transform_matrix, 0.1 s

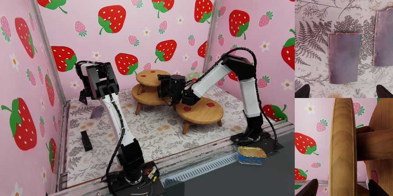R 379 31 206, 100 4 0, 0 0 -100, 73. L 491 393 85, 24 -6 -97, -27 -96 -1, 91. Camera -410 397 612, 81 -30 -51, -35 -94 -1
right matrix: 0.043 -0.003 0.999 0.379 -0.999 0.005 0.043 0.031 -0.005 -1.000 -0.002 0.206; gripper: 0.073
left matrix: 0.934 -0.267 0.239 0.491 -0.260 -0.964 -0.060 0.393 0.247 -0.006 -0.969 0.085; gripper: 0.091

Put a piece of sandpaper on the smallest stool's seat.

right gripper: 0.072
left matrix: 0.936 -0.270 0.224 0.488 -0.262 -0.963 -0.066 0.392 0.233 0.003 -0.972 0.081; gripper: 0.090
